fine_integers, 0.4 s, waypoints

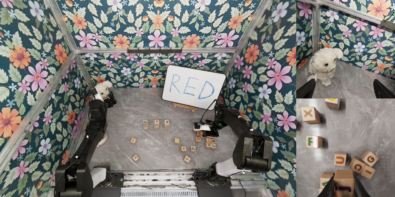R 247 -301 100, 2 31 -95, 100 -5 1, 29. L 406 330 300, 98 14 -13, 17 -94 28, 93. Camera -122 63 907, 64 0 -77, -1 -100 0
24674,-30063,9977,-21131,-20054,-3394,2850,40558,33035,30039,22409,4889,20035,9260

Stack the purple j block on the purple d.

31189,-14366,14337,-21041,-19887,-3434,1624,40555,33050,30065,22402,4895,20044,9260
